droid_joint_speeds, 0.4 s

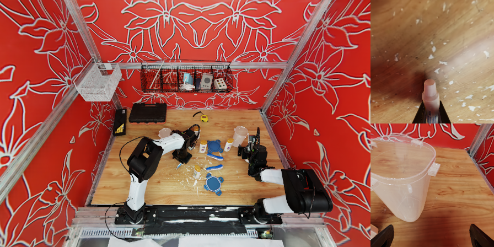R joints 2 82 17 38 9 -5, 358 -321 83, 89 -13 -43, -8 -99 14, 94. L joints -39 116 79 -55 0 -1, 287 83 19, -2 1 -100, -59 -81 0, 13. Camera -128 62 873, 65 0 -76, 0 -100 0

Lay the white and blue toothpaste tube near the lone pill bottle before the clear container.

[0.00, 0.00, 0.00, 0.00, 0.00, 0.00, 0.00, 0.08, -0.14, 0.40, -0.55, -0.02, 1.50, 0.93]
